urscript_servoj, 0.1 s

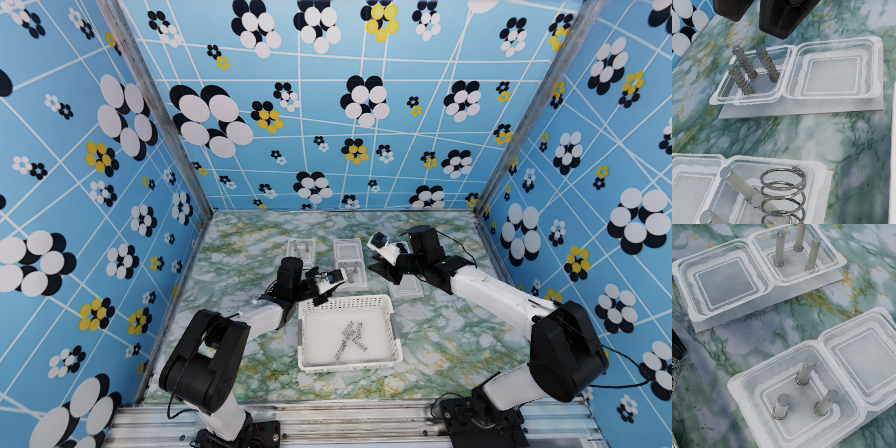R joints 22 88 59 -11 -25 -26, 372 -82 182, 48 65 -59, 84 -54 8, 34. L joints -26 98 45 26 37 41, 350 24 134, 37 -85 -37, -90 -23 -37, 15. Camera -74 84 878, 66 -7 -75, -10 -99 1
servoj([0.3821, 1.5326, 1.0320, -0.2005, -0.4449, -0.4534]) # right
rq_move(162) # right
servoj([-0.4490, 1.7094, 0.7894, 0.4541, 0.6516, 0.7119]) # left
rq_move(214) # left

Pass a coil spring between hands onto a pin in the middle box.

servoj([0.3775, 1.5771, 1.0707, -0.2220, -0.6078, -0.6072]) # right
rq_move(159) # right
servoj([-0.4092, 1.8023, 0.7625, 0.8170, 0.8096, 0.5358]) # left
rq_move(255) # left
